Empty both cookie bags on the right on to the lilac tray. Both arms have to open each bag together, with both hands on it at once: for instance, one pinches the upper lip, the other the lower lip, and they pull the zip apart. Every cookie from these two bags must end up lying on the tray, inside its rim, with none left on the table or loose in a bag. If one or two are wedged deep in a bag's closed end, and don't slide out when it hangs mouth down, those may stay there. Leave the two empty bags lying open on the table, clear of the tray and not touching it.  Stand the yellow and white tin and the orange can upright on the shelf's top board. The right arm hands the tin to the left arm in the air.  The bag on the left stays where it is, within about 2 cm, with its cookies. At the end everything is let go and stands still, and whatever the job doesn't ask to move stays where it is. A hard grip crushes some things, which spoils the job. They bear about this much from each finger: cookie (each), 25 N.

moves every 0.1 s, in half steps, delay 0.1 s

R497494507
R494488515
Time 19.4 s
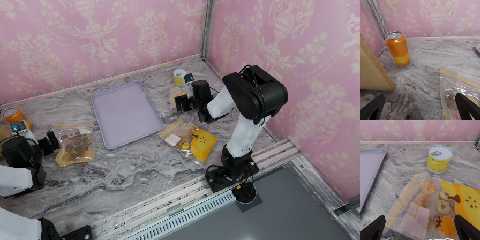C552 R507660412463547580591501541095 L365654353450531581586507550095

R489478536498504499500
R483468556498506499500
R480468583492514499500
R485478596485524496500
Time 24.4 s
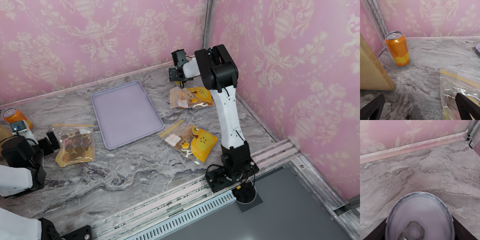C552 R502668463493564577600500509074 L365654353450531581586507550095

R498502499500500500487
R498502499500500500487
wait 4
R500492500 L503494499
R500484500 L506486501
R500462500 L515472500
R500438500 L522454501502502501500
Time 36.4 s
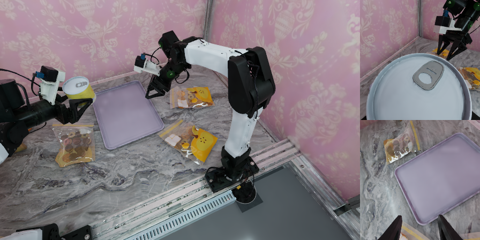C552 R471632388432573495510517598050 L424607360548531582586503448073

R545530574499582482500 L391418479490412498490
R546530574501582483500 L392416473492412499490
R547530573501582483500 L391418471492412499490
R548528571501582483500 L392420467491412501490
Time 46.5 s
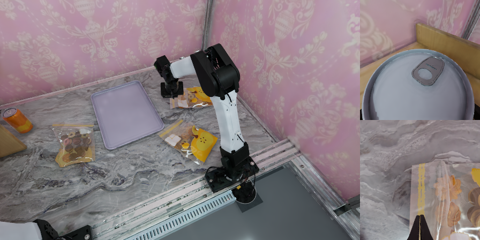C552 R492673425498591541600499506002 L332570326410535524526502596095

L498496499
L498496499
L498496499
L498496499
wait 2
R497496501 L508496497
R497492501 L518494494501502503500
R496482500 L542488488501504503500
R494472499 L565482480502506505500
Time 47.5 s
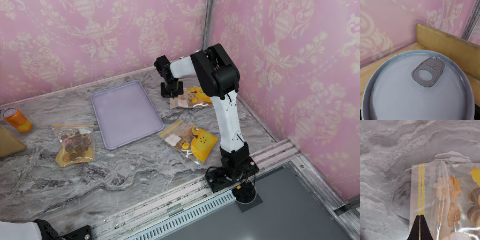C552 R492673425499591540600499506002 L332571326410535524527501596095

R490456498 L597476476504512506500
R487444501 L615474471504514506500
R481426505507498503498 L622478480506522502500
R473408508511498505498 L621490493507528499500
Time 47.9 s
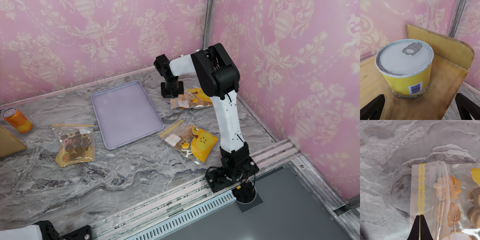C552 R493672423501594535600497505002 L347567326412531535537500593095

R460398507515492506498 L617506517508538492500
R453394504517488507498 L615518536507548488500
R449398498516482509498 L613526551509552484500
R447398497516476509498 L616530559511558481500
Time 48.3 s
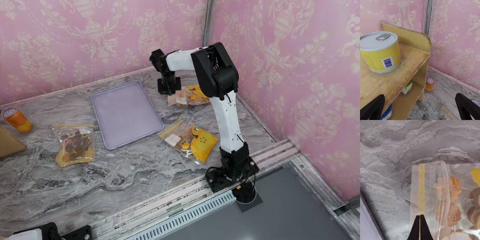C552 R490665422500594533600497509002 L366566331423530556557495582095

R439402496518468510498 L615542567514556471460
R433404495519462511498 L610550573518552464460
R426412490519456511498 L603570579519546451460
R422416488519452511498 L597584583521540441480
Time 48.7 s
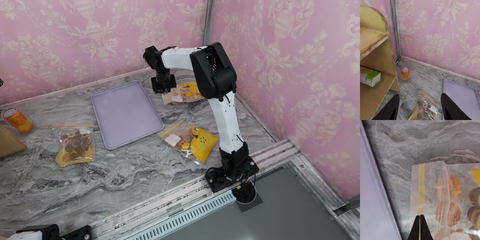C552 R483661418496595531598498522002 L383575342445537575576484563051

R419418491519450512498 L594594586520536433490
R418420493520448513498 L597598589523534427500
R416424492519448512498 L599598595522532424500
R418434489517448512498 L598594596522532423500
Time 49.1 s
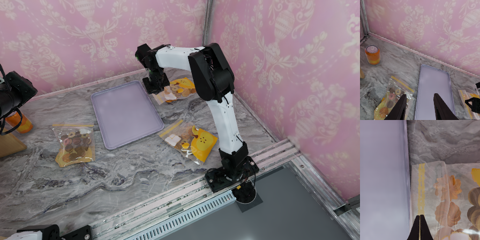C552 R473657414487595529590500543002 L394595354471547583576458550036

R416438488517448512498 L600588597525532421500
R415450485516446509498 L600582597527532422500
R419458487514448508498 L600576597527532422500
R420458488514450508498 L600570597529532423500
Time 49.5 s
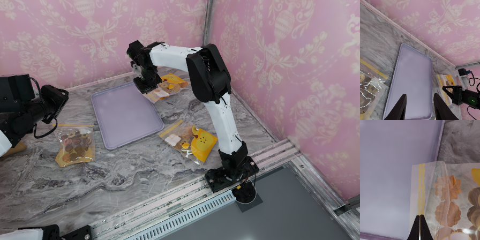C552 R463653410478594525578501563002 L407617368499550587561431540036

R429456489513454510498 L600564597529532421500
R432452491515458511498 L599560595531532422500
R440454494515464511498 L597554594531532422500
R445454496515470511498 L598546590532532425500
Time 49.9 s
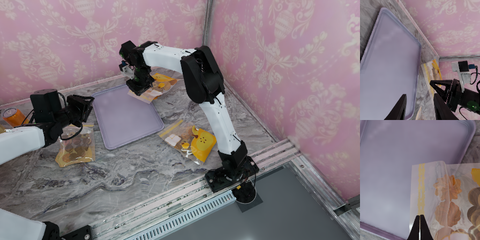C552 R455652407473594519564503577002 L418639382526542587535412532036

R454458500512476512498 L590528575532530431500
R462458503512482512498 L581508565532526440500
R468460508514486513498 L561470555533522453500
R470460509515490511498 L548450545532518466500
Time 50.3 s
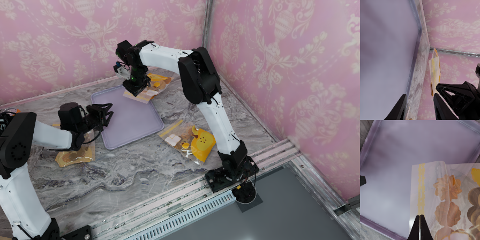C552 R452651406472595516557503582002 L429657393545527585508404526036

R471460512517492512498 L535446526525512478500
R471460512516494513498 L528456512517510486500
R470460513516494513498 L524470504510508491500
R470460513516494513498 L520480504507506494500
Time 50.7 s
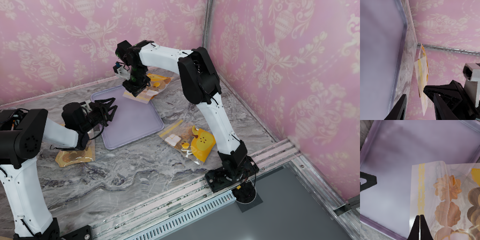C552 R452651405472595515556503583002 L432653397550513586499401516036

R472460514514494513498 L518486503504506495500
R477462514512496512498 L518490503503506497500
R486468513511498509498 L516492503503506499500
R494480508507500505498 L510496502
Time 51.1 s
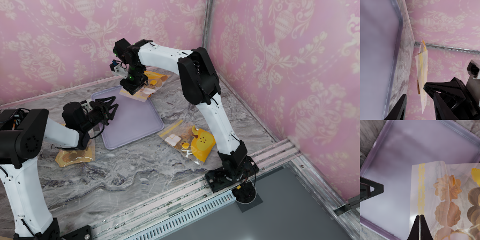C552 R449649406468593518553502585002 L433651397552511585497401514036

R501486503
R504488500
R504488500
R504488500
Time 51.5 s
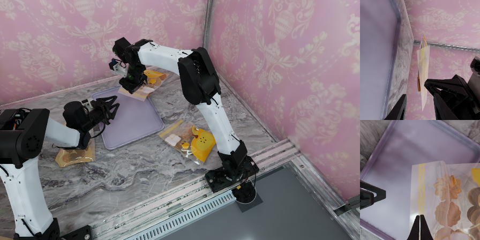C552 R448648407466592520553501585003 L434650397553510584497401514036

R503492499
R503498499
hold
R503504499
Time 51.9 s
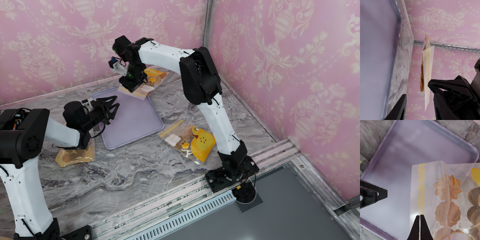C552 R448646407466592521553501585003 L434650397553510584497401514036

R503504499
R501504498
R501504498
R503504499
R501504498
R503504499
R501504498
R503504499
R501504498
R501504498 L502500505
L507500509
L517502522
L526506531
L519508526
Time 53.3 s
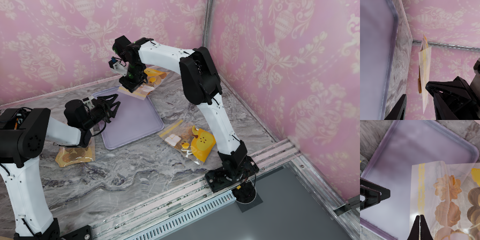C552 R448646407466592521553500585002 L436649400554509584497401512036

L516508524
L508510523
L509510524
L509510519
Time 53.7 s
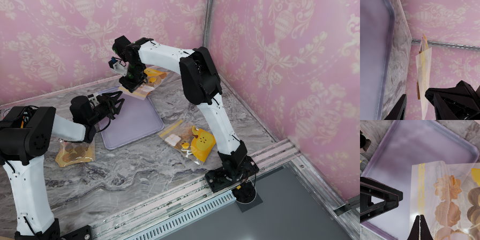C552 R448646407466592521553500585002 L439649404555509583498401512036

L507510514
L504508515
L506508518
L504508515
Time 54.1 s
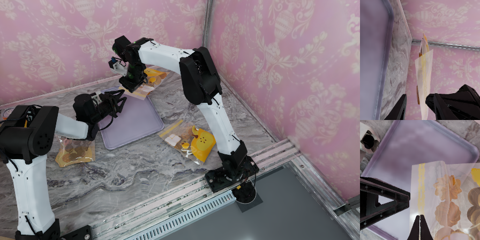C552 R448646407466592521553500585002 L441649406555509583498401512036

L503510512
L502510510
L501510507
L500508504
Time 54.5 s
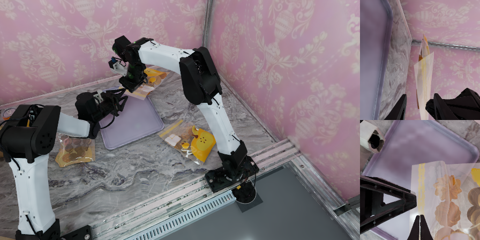C552 R448646407466592521553500585002 L442649408554509583498401512036

L499508502
L497506503
L497506503
L499506502
L499504502
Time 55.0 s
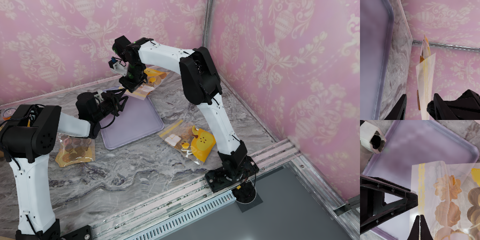C552 R448646407466592521553500585002 L442650408554510584498401513036

hold
hold
hold
hold
L500500500503500499464
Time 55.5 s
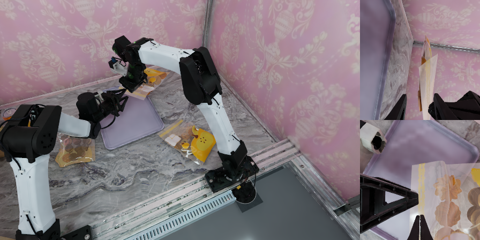C552 R448646407466592521553500585002 L442651408553511584498401514036

L500500500503500499464
L500498500503500499486
hold
hold
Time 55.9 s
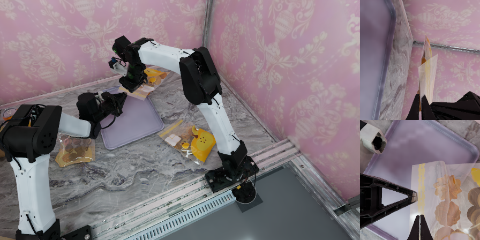C552 R448646407466592521553500585002 L442651408553510584496401514002

hold
hold
hold
hold
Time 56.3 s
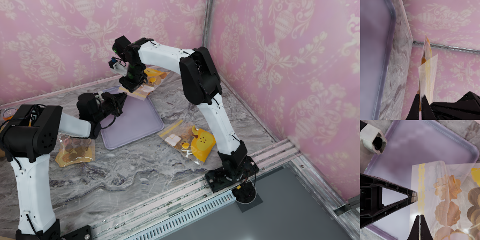C552 R448646407466592521553500585002 L442651408553510584496401514002

hold
R502492501491500505498 L501498498
R501482503485500509498 L501500498
R503466503473500517498 L501502498
R500452500461498525498 L501504498
R504450502453498528498 L501508498
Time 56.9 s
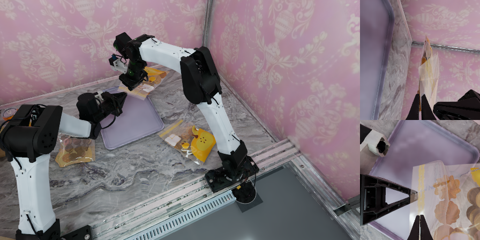C552 R448643407462591516553507584002 L442650409553509585496401512002

R507452503451498529498 L502510496
R509462499455498524498 L502512496
R510468498461498520498 L504512495
R508480492472498514498 L504510495
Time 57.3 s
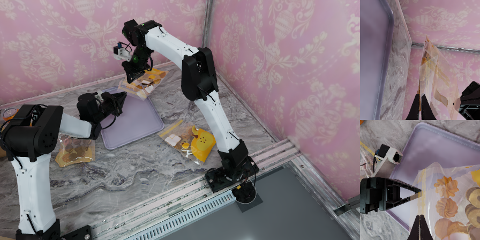C552 R448636410450587498551531580002 L441651409552508585498401511002

R507490490481496509498 L504508495
R503494488487496505498 L504506495496502498521
R501496487489496504498 L502504494494502498521
R501498487490496502498 L502504496494502498515
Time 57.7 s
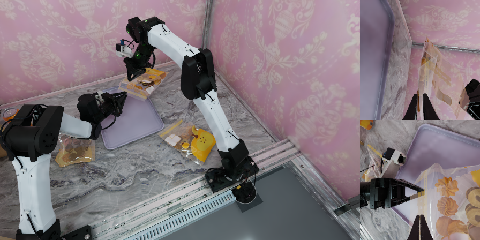C552 R449634410447585493551538578002 L441651409552508585498401511014

R501496494494496504498 L502506496
R499496497496498505498 L502506496
R499496502 L502506496
R500496504 L496504489
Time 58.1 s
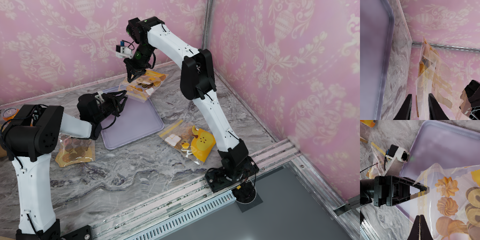C552 R449634408447584489550541576002 L442651409553509585498401511022

R500498504 L490502483
L478494465
L469476452
R493504510509500499498 L447470436500496504500
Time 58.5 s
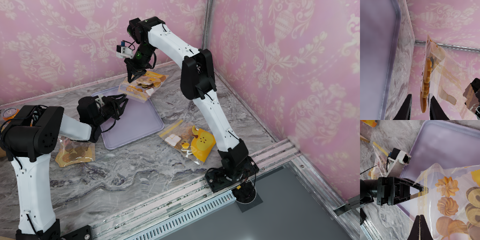C552 R449634408446583487549543576002 L442654405553511584497401515022

R487510514512500497498 L431466431501490509500
R476530520520500489498 L423456441500482520540
R466548524528500481498 L422446453501478529540
R452568531536500476498 L419446472496468540540
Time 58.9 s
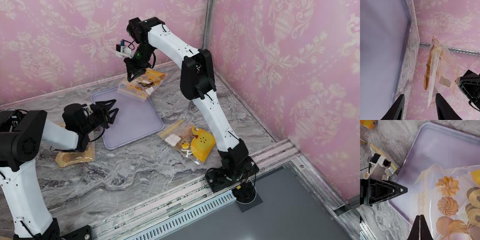C552 R448635411447585492550539578002 L432653393549518586500402520052

R440576533542500472498 L410462481488458547524
R442570534545502471498 L402480484481452555514
R450558540548502475498 L395494481475448559500
R468540534545504476498 L389500479470444559500
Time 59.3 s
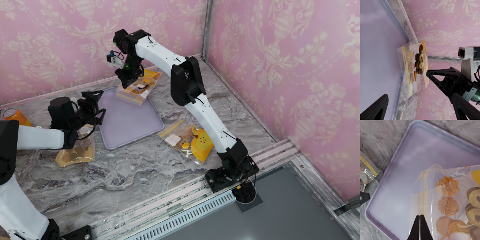C552 R439648413458591505551520584002 L421644390530528591516404524085

R480522531543506477498 L385494479470442559500
R489510526542506479498 L385480483474444561500
R494508519539504480498 L386470482476444561500
R496508514537504481498 L387464480475444563500
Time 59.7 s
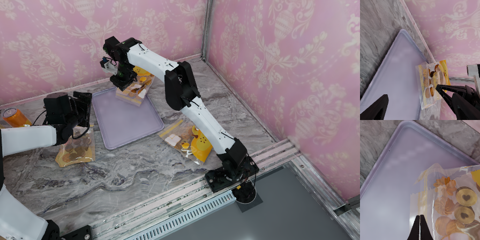C552 R436653415467592520552500586002 L407645388497545589531415543085

R501494509537504481498 L389462474475444563500
R499472513540504487498 L392458473475444563500
R499460513542504488498 L392458469475444563500
R503456514542504488498 L390460468475444563500
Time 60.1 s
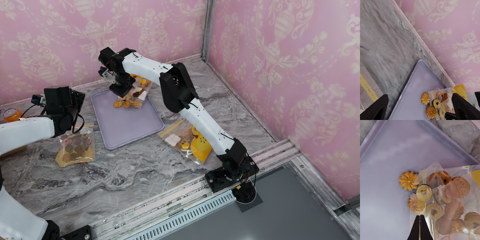C552 R436660415477593530550485585002 L393642386463549579540431561085

R504456517540504487498 L390468468471444562500
R506464516540504487498 L387490469466444559500
R507468514541504485498 L385500468461444555500
R505470509545504482498 L376520471455442548500
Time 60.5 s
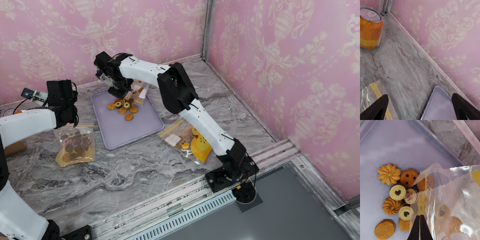C552 R436660416483589542547470583002 L379639384435543562539450577085

R500468504550504480498 L367534471453442543500
R497470501556504476498 L363552474447444536500
R498470499561504474498 L368566472444446530500
R498468499564506473498 L385560474448452525500
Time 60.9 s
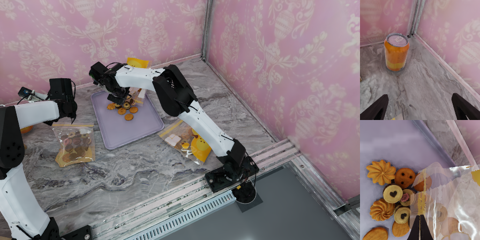C552 R435663415492581558540449576002 L360648384415540534524473593085

R500466500566506474498 L403552472451458523500
R499464502566506474498 L430532470462468518500
R503470503566508472498 L451516472470476515500
R503472503564508473498 L471500472479482513500
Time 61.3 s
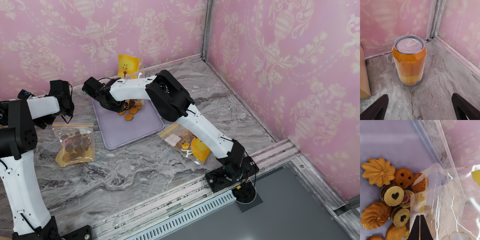C552 R434663414500564576529427562002 L346658384408539511509494599085

R504482502559508473498 L482490477486486512500
R507494499549510477498 L487488479489490511500
R510500498538510482498 L487490484492490509500
R512498498527510488498 L487490486492492508500
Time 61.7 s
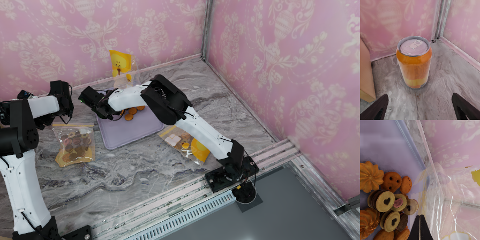C552 R432661414504545589521412543002 L345659382408538506506499600085

R512496497519508491498 L488490486494492508500
R511478496526510500498 L490492487495494507500
R512464492534512508498 L491496490496494505500
R511434489551512522498 L496498494
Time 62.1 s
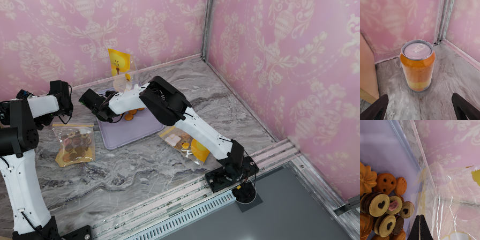C552 R433661415506538592519409536002 L344658381406535503504501600085

R507398490567512537498
R501390492558512538498
R498384495544514539498
R502436494502512512498
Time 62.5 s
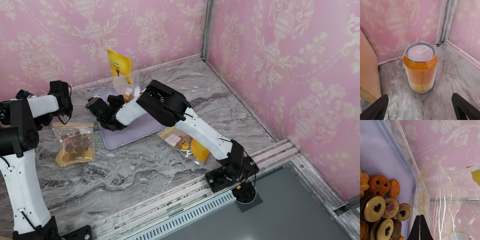C552 R433659415504519598523404517002 L343658380406534501502502600085

R509502489460508481498
R512512488457506477498
R520514485470506485498
R530496480509508504498
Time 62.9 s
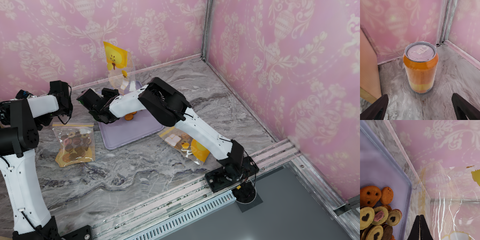C552 R429653416505527596524406525002 L343658380406534501502502600085

R527458483547512527498
R522440490549512532498
R506414496543512536498
R501444494508512517498
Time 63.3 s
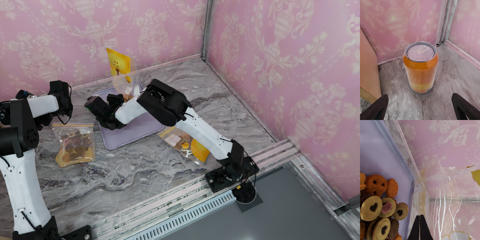C552 R433658415504519598523404518002 L343658380406534501502502600085

R507498490473510491498
R510512487471508486498
R515514485479506489498
R525528482488506488498
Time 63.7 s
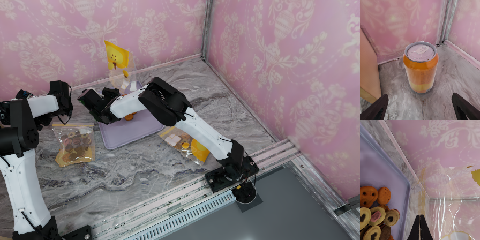C552 R431653416506524597526406522002 L343658380406534501502502600085

R521518487494506493498
R515504491
R510498491501506503498
R507494494503504503498
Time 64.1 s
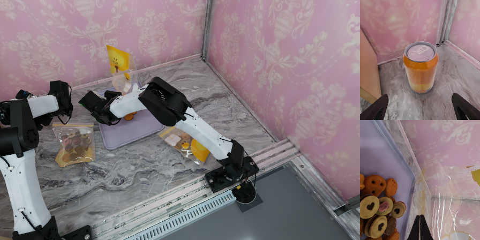C552 R433657415508529596521406526002 L343658380406534501502502600085

R504492495
R504490495
R504490495
R502490496
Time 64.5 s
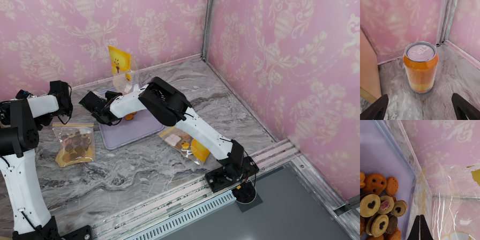C552 R433657414509529595522406526002 L343658380406534501502502600085

R499486497
R498486499
R499488502
R499490502
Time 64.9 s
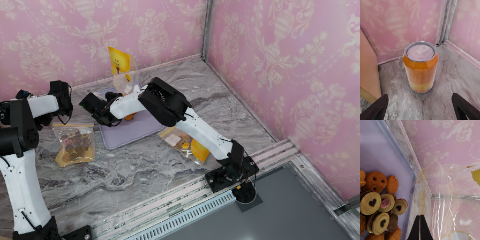C552 R434657414509528596522406525002 L343658380406534501502502600085

R499490502
R499492502
R500496500
hold
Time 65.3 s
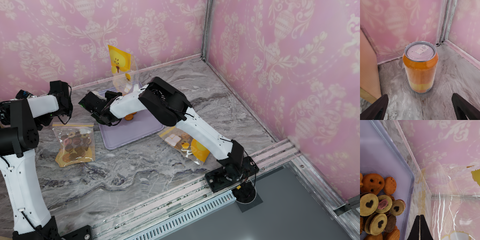C552 R433656414509527596523406525002 L343658380406534501502502600085

hold
hold
R510500502494500499498 L488502502
R517496505488500503498 L480506502
R540488508474500510498 L457514503
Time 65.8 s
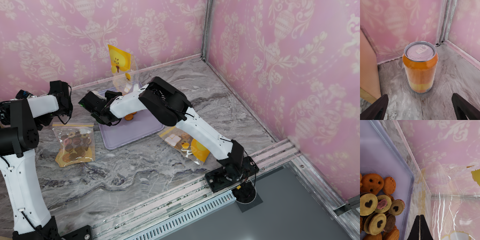C552 R434655414509527596523406525002 L343658381406535501502502600085

R557484514459500519498 L436522501
R577482518444500528498 L422532499
R592486524434500533498 L419536500
R599498518425500533498 L430530505
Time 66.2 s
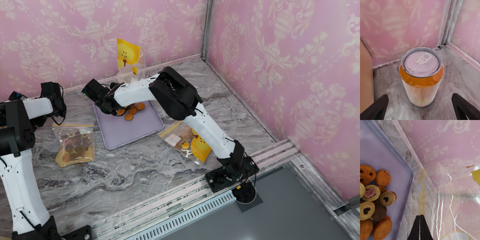C552 R442648415505542590532414539002 L334660380406535500500501600085

R596510509420498533498 L441522510
R590524499418494534498 L460512513
R588536492416492534498 L472506514
R585546489416492538498 L485502511
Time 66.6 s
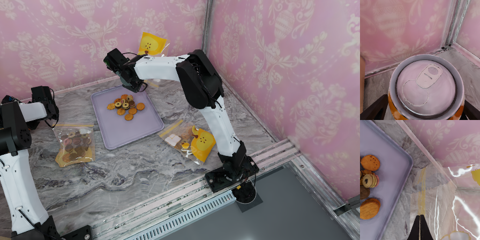C552 R458641422497568573548437561002 L326664380406535500501502600085

R582550487419492541498 L490502509
R578552486419494546498 L490504502
R572548483420492549498 L490504502
R570540484421492551498 L491504501
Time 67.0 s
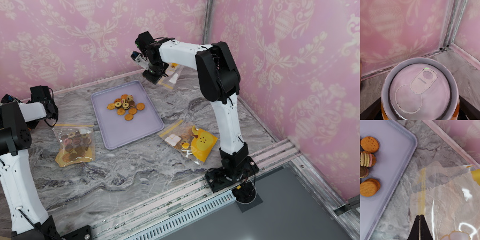C552 R476645426483586547559471575002 L325664381406535501502502600085

R567534481423490552498 L491506501
R558532481428488552498 L492504499
R546538485432488551498 L496502500
R527564479441486542498 L497500501500500500465
